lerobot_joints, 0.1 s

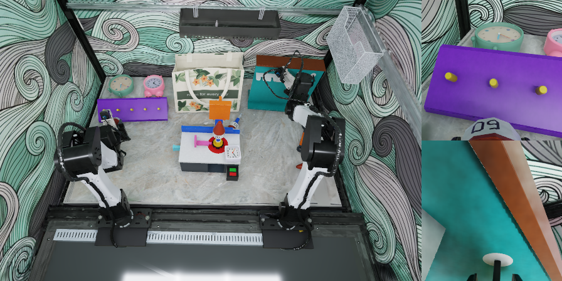R joints -4 109 69 26 15 -62, 551 -395 213, 91 -34 -23, 5 -47 88, 26. L joints 14 100 19 65 0 0, 383 402 92, 93 24 -28, 25 -97 0, 45. Camera -194 -12 931, 51 0 -86, 1 -100 1
{"right_j1.pos": -4.4, "right_j2.pos": 109.4, "right_j3.pos": 68.6, "right_j4.pos": 26.1, "right_j5.pos": 14.9, "right_j6.pos": -61.6, "right_grip.pos": 28, "left_j1.pos": 14.2, "left_j2.pos": 100.1, "left_j3.pos": 18.8, "left_j4.pos": 65.4, "left_j5.pos": 0.0, "left_j6.pos": 0.0, "left_grip.pos": 47}

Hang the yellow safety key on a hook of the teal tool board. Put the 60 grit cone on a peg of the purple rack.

{"right_j1.pos": -4.4, "right_j2.pos": 109.4, "right_j3.pos": 68.6, "right_j4.pos": 26.1, "right_j5.pos": 14.9, "right_j6.pos": -61.6, "right_grip.pos": 53, "left_j1.pos": 14.2, "left_j2.pos": 100.3, "left_j3.pos": 20.2, "left_j4.pos": 63.3, "left_j5.pos": 0.0, "left_j6.pos": 0.1, "left_grip.pos": 0}
